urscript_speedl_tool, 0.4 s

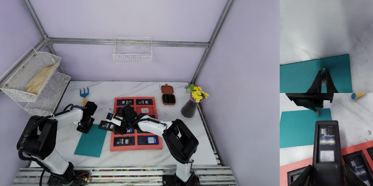R -126 776 378, -66 74 16, 21 -2 98, 55. L -330 834 386, -25 97 6, 26 0 96, 9. Camera 862, 3 76 65, 100 -3 0

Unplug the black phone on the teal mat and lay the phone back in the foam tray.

speedl(in_tool([-0.061, 0.083, -0.056, 0.06, -0.03, -0.06]), a=5) # right
rq_move(146) # right
speedl(in_tool([-0.001, 0.000, 0.006, 0.00, 0.00, 0.00]), a=5) # left
rq_move(255) # left
